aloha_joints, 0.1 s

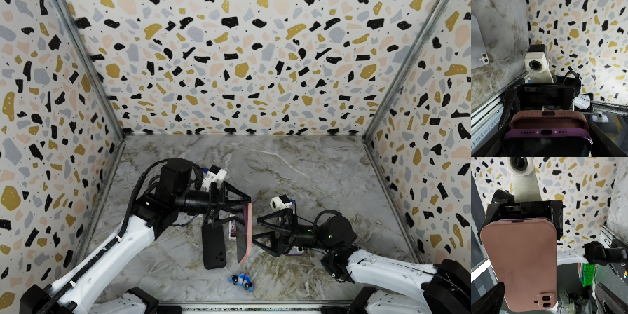R joints 42 69 19 62 -45 103, 155 -7 262, 5 99 15, -6 15 -99, 92. L joints -27 66 54 -18 57 -66, 201 39 299, 3 -97 -26, 1 -26 97, 74. Camera -138 62 889, 65 -1 -76, 0 -100 1
[-0.480, 1.149, 0.944, -0.312, 1.000, -1.147, 0.80, 0.729, 1.199, 0.326, 1.081, -0.791, 1.800, 0.99]

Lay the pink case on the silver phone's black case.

[-0.480, 1.149, 0.944, -0.312, 1.000, -1.147, 0.68, 0.711, 1.233, 0.298, 1.316, -0.855, 1.892, 1.00]
